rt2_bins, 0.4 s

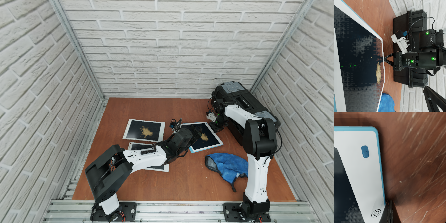R 429 -254 13, 2 -3 -100, 41 -91 4, 0. L 329 -83 143, 67 -61 -43, 16 -45 88, 93. Camera -53 65 800, 64 0 -77, 1 -100 1

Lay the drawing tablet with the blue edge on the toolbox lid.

0 128 129 128 128 128 128 255 128 127 128 127 127 128 4
